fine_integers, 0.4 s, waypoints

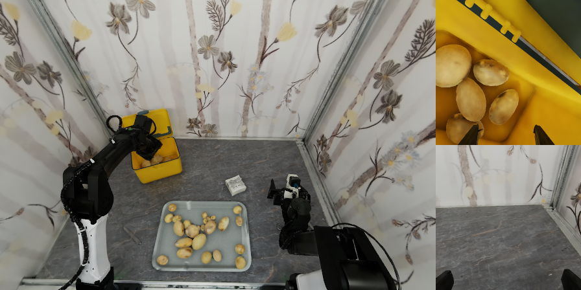R 366 -327 131, 98 -10 -15, -10 -100 1, 95. L 538 254 120, 45 -5 -89, 74 -54 40, 49. Camera -44 -50 803, 68 0 -73, 1 -100 1
36631,-32687,13090,23273,-1007,19991,9467,53809,25445,12040,24815,13449,5549,4866

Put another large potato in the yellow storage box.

36631,-32691,13115,23262,-1011,20000,9480,51885,23579,16149,26338,10947,5204,5802
